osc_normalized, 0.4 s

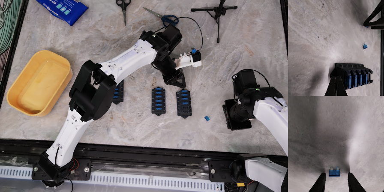R 176 -285 17, -2 1 -100, -99 -12 2, 35. L 303 -121 35, -37 -59 -72, -84 -13 53, 0. Camera -2 -5 845, 31 3 -95, 1 -100 -3

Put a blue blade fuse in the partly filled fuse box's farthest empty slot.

[0.001, 0.001, -0.004, 0.000, 0.000, 0.000, 0.21, -0.001, 0.004, -0.001, 0.000, 0.000, 0.000, 1.00]
